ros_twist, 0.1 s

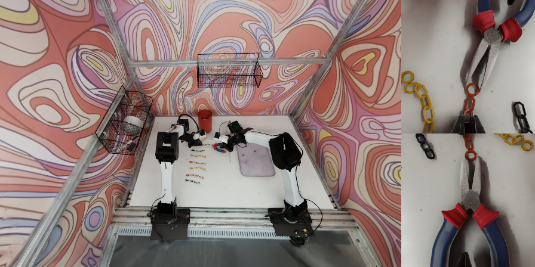R 412 7 26, 15 56 -81, 96 -28 -1, 0. L 452 150 14, 5 -70 -71, -100 -9 1, 9. Camera -154 115 880, 63 3 -78, 0 -100 -4

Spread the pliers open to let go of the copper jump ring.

right_twist: {linear: {x: -0.007, y: -0.003, z: -0.005}, angular: {x: 0.00, y: 0.00, z: 0.00}}
right_gripper: {position: 0.000}
left_twist: {linear: {x: 0.000, y: 0.000, z: 0.000}, angular: {x: 0.00, y: 0.00, z: 0.00}}
left_gripper: {position: 0.005}
